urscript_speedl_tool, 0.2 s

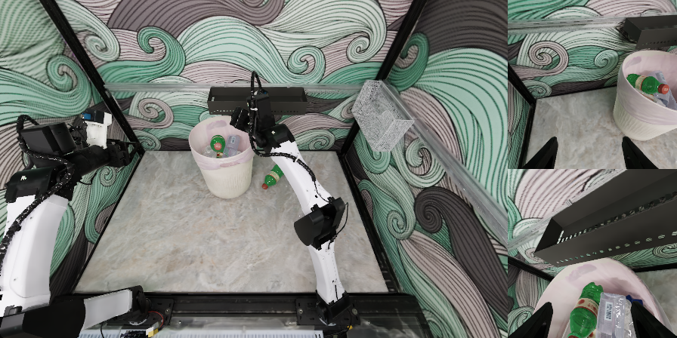R -41 432 611, -38 35 86, 83 54 15, 74. L -385 406 442, 19 40 90, 98 -1 -20, 64. Camera 801, 0 76 65, 100 0 0

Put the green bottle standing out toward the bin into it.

speedl(in_tool([0.018, 0.126, -0.020, -0.31, -0.10, 0.14]), a=5) # right
rq_move(1) # right
speedl(in_tool([0.000, 0.000, 0.000, 0.00, 0.00, 0.00]), a=5) # left
rq_move(79) # left
